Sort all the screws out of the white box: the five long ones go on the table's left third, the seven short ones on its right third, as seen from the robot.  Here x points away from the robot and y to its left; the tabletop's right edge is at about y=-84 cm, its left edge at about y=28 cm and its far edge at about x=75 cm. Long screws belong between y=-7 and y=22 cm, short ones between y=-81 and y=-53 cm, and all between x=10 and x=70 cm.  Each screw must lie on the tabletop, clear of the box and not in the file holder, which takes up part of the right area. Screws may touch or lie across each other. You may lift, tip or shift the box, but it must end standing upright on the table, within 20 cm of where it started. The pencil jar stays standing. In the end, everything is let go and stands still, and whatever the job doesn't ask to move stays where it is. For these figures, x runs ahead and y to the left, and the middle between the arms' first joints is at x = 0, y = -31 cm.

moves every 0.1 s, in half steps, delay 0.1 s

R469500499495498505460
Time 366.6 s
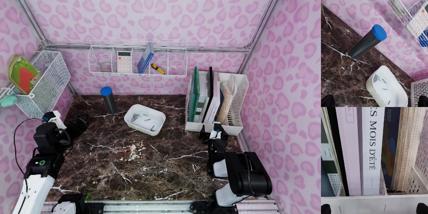C550 R575686372517512598599496484092 L415649357507535593572433520093

R439500497489496510460
R417496497486496516460
R419494499483500519481
R427500501477504522490
R433508498473506522500
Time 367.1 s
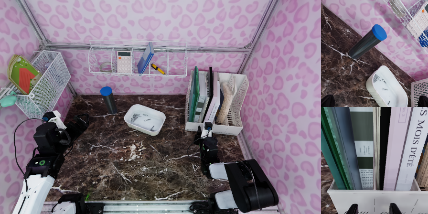C550 R557684371507520598600503493034 L415649357507535593572433520093

R433512496469508523500
R430514495465508524500
R444510495469508521500
R444508495467510519500
R438508494463510520500
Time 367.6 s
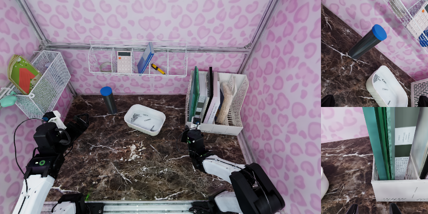C550 R542686371501538592599514493034 L415649357507535593572433520093

R449504496470508517500
R447512500464510516500
R445526499456510515500
R453520499465508512500
R448514504463508512500
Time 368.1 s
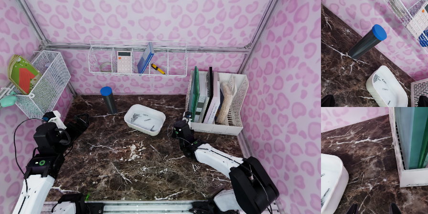C550 R528684374497555583596523488034 L415649357507535593572433520093

R444520507457510513500
R429522523451510512500
R427524526449512510500
R459526507459510507500
R470532503460510502500
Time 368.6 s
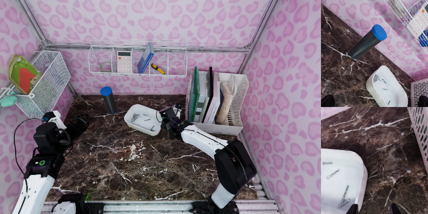C550 R515686382497573568594526477034 L415649357507535593572433520093

R478532499461510498500
R470526515463510498500
R483520507473508498500
R492520499475508496500
R497518496477508494500
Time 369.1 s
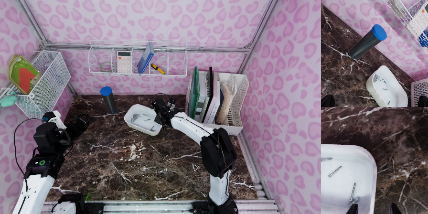C550 R510690384499584555592522469034 L415649357507535593572433520093

R493516507479508495500
R497518505481508495500
R500518500481508493500
R498514500483506493500
R498512502485506494500
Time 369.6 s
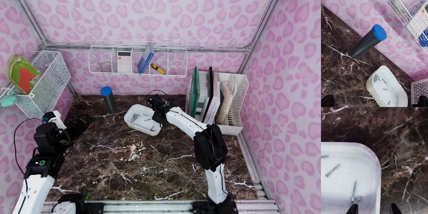C550 R506691387502588547592517464034 L415649357507535593572433520093

R500512502485506494500
R504512497487506494500
R505510493491504495500
R509510491493504495500
R509508493493504497500
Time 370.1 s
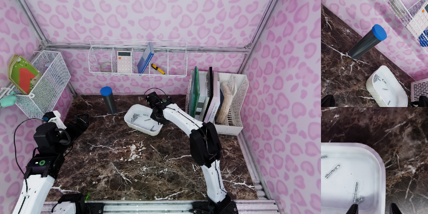C550 R505692388503590543592515462034 L415649357507535593572433520093

R509508494495504497500
R507506495495504497500
R505504495
R504504499
hold
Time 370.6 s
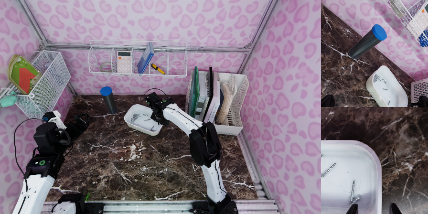C550 R506693387505591541591513461034 L415649357507535593572433520093

hold
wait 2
R503518504
R503534506
R503546506
R505552505
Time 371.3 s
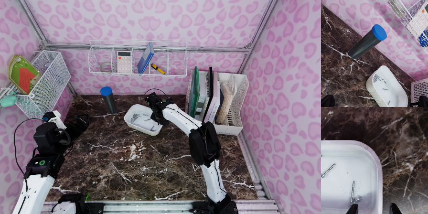C550 R506696387505591541591513461034 L415649357507535593572433520093

R505548505
R503536506
R503530506
R505528503
R505532503
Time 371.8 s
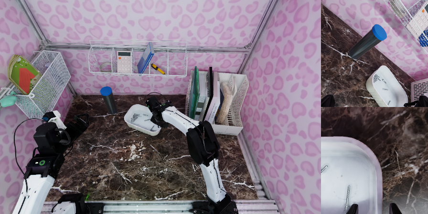C550 R506700388505591541591513461034 L415649357507535593572433520093

R506534501
R506528501
R506522501
R506516501
R506514501
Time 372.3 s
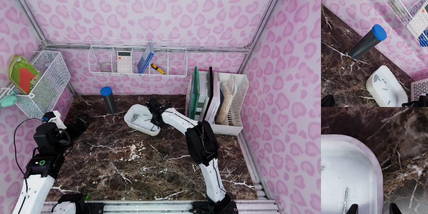C550 R505703388505591541591513461034 L415649357507535593572433520093

R508514499
R508516499
R508512499
R504506499
hold
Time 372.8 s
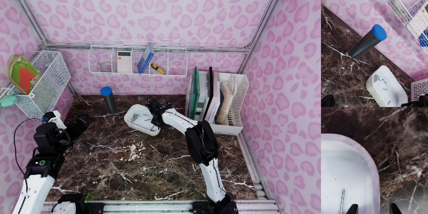C550 R506705388505591541591513460034 L415649357507535593572433520093

hold
hold
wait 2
R500500500500500500495
R500498500500500500495
R500500500500500500495
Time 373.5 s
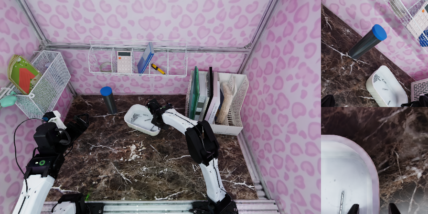C550 R506705388505591541591513460029 L415649357507535593572433520093

R500500500500500500495
R500498500500500500495
R500500500500500500495
R500500500500500500495
R500500500500500500495
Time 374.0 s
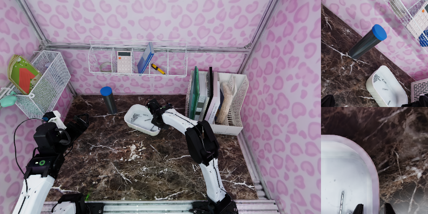C550 R506705388505591541591513460021 L415649357507535593572433520093

R500500498500500500495
R500500500500500500495
R500500500500502500495
R500498500500500500495
R500498500500500500495
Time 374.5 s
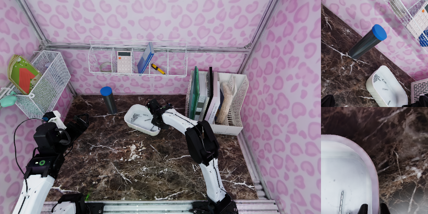C550 R507705388506591541591512460012 L415649357507535593572433520093

R498498500500500500495
R498498498500500500495
R498498498500500500495
R500498500500500500495
R500498500500502500495
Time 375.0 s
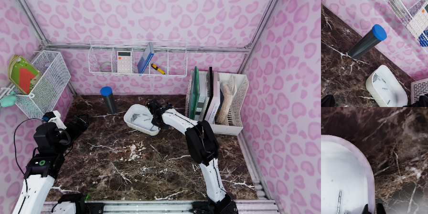C550 R507705388506591541591512460006 L415649357507535593572433520093

R500498500500502500508
hold
hold
hold
R500488500500500500490
R500478500
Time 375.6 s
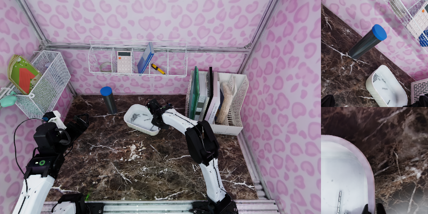C550 R507705388506591541591512460006 L415649357507535593572433520093

R500462500
R498448502
R502446498
R503444493505500505494
R516452473507498507494
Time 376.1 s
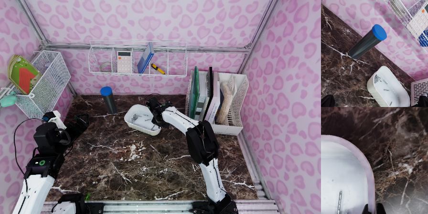C550 R508702386509592537591508460006 L415649357507535593572433520093

R526450457509496509494
R537450438509494509494
R535454438509492509494
R525458454512490512494
R521462456514490512494
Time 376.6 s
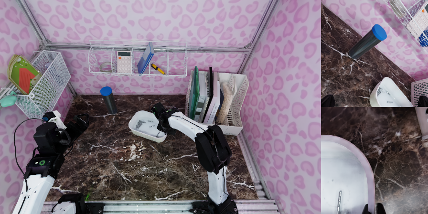C550 R518700372510593535592504461006 L415649357507535593572433520093

R523464454514490514494
R523464452514490514494
R521466454515490516494
R514472463515490516494
R508476470515492516494
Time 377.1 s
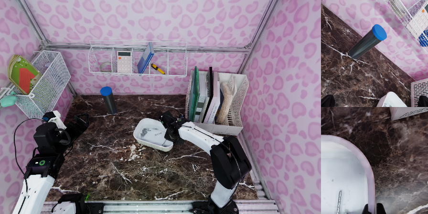C550 R527699358509593536594504465006 L415649357507535593572433520093

R503476479513492516494
R493476493513494516494
R489478498513494516494
R490482500512494514494
R491484497512494514494
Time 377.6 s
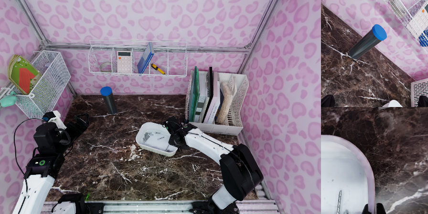C550 R530700354508593537594505467006 L415649357507535593572433520093

R491482497512496514494
R490482500513496516494
R490482500512496514494
R490484500510496515494
R486482504510496515494
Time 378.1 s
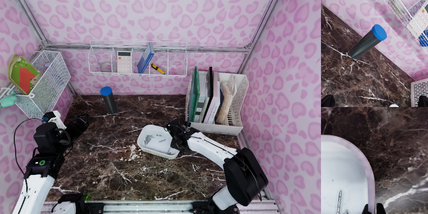C550 R532701351508592537594505467006 L415649357507535593572433520093

R485480506510496515494
R483480509510496515494
R483480509510496515494
R483480511510496515494
R483480511510496515494
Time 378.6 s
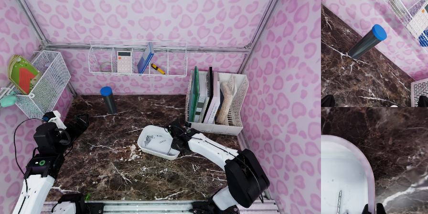C550 R532700350507592538594506468006 L415649357507535593572433520093

R485482510510496513494
R487488508507498509494
R493496505
hold
hold
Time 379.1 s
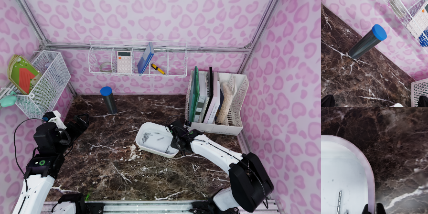C550 R530698352501591542594513470006 L415649357507535593572433520093

hold
R502514498
R502522500
R500526500
R500524502
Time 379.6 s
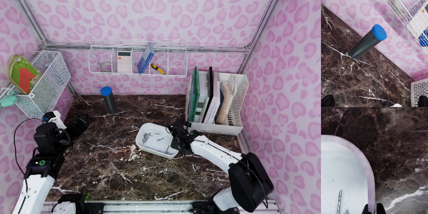C550 R530700351501591542594513470006 L415649357507535593572433520093

R499524504
R499526504
R498528502
R498528502
R500522502
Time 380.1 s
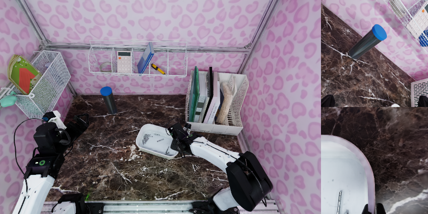C550 R530703351500591543594514470006 L415649357507535593572433520093

R500516502
R500512502
R500512500
R500512500
R502510500
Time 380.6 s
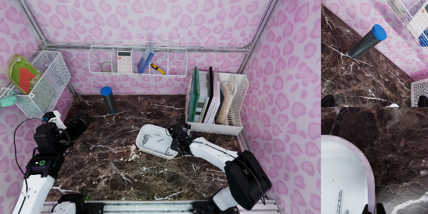C550 R530705352500591542594514470006 L415649357507535593572433520093

R502506498
hold
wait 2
R502502500500500498514
R502502500500500498513
R502502498498500498510
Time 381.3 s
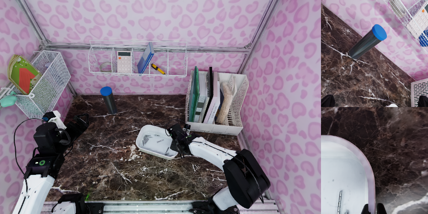C550 R530705352500590543594515470018 L415649357507535593572433520093

R503504495
R505504495
R505502495
R503470495
R503440495
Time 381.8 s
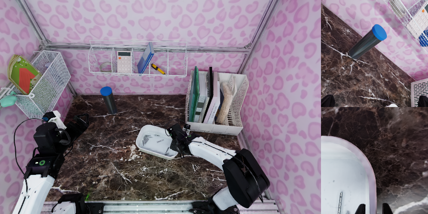C550 R530705352501591541594513469018 L415649357507535593572433520093

R489434506497484494500
R479440509497470492500
R473456508492456489500
R469470507490448485500
R465480508487444484500
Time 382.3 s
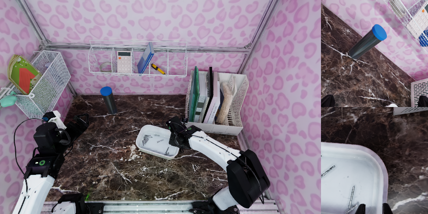C550 R526694355498591541598509484018 L415649357507535593572433520093

R462484506487442484500
R460484506488442486500
R459484507488440488500
R455486507488440488500
R453488507490438487500
